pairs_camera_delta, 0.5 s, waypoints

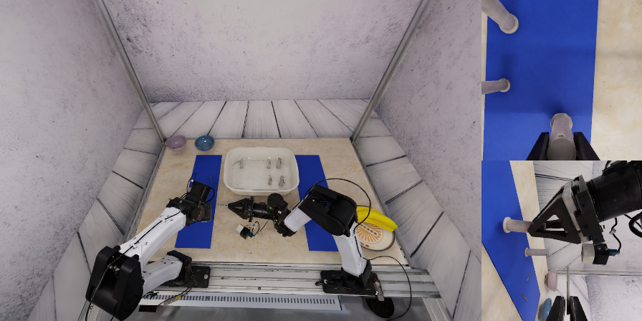R -37 187 819, -98 -11 15, -4 -66 -75, 3. L -165 224 857, 0 29 96, 100 -2 1, 19. Camera 862, -4 -65 -76

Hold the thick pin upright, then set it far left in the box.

R: position x=-11 y=+35 z=+36 rotation rx=-1.1 ry=-6.2 rz=-10.4 grip=-3 | L: position x=+9 y=-17 z=-2 rotation rx=+5.4 ry=+11.4 rz=+10.1 grip=-13
